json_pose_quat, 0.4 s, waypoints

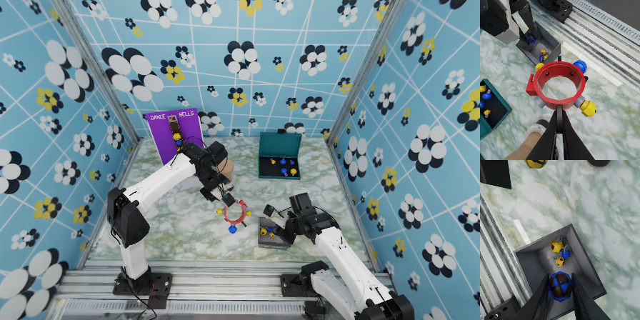R 176 -194 98, 24 43 -87, 87 -50 0, 31. L 247 5 193, -23 -42 -88, -64 74 -18, 8. Camera -110 -53 880, 63 1 -78, 1 -100 0
{"right": {"position": [0.176, -0.194, 0.098], "rotation": [0.129, -0.838, -0.484, -0.218], "gripper": 0.031}, "left": {"position": [0.247, 0.005, 0.193], "rotation": [0.183, 0.318, -0.916, 0.163], "gripper": 0.008}}

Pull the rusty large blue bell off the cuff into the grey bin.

{"right": {"rotation": [0.128, -0.838, -0.483, -0.218], "gripper": 0.047}, "left": {"position": [0.247, 0.005, 0.192], "gripper": 0.000}}
